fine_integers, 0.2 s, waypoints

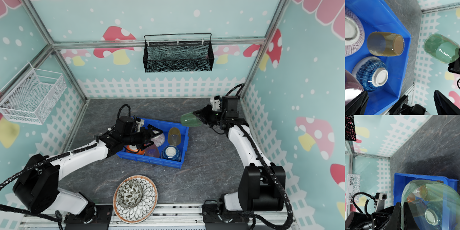R 388 -188 256, 58 69 -44, -6 -50 -87, 4. L 304 11 174, 35 -78 -51, 10 -51 85, 92. Camera -129 -76 880, 63 0 -77, -1 -100 -1
38752,-18762,25628,-20320,4305,-6097,446,30437,1056,17409,21005,3264,3226,9156

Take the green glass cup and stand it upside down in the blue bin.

36561,-15457,28272,-18179,3519,-5238,0,31792,2021,21681,18831,3498,3605,9170
